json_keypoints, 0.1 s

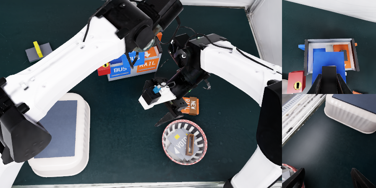R 239 -91 107, -36 61 -71, 86 51 0, 78. L 414 -32 219, 65 5 -75, 17 -98 8, 22. Camera 1 2 714, 43 -10 -90, -5 -99 9
{"right": {"points": [281.6, -164.7, 191.3, 196.6, -116.1, 106.5, 280.9, -66.8, 106.5]}, "left": {"points": [335.1, -38.5, 309.8, 417.2, -52.9, 220.9, 409.9, -11.7, 217.5]}}

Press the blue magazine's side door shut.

{"right": {"points": [281.6, -164.7, 191.3, 196.6, -116.1, 106.5, 280.9, -66.7, 106.5]}, "left": {"points": [344.6, -33.9, 290.8, 426.7, -23.8, 203.3, 422.1, -4.4, 203.5]}}
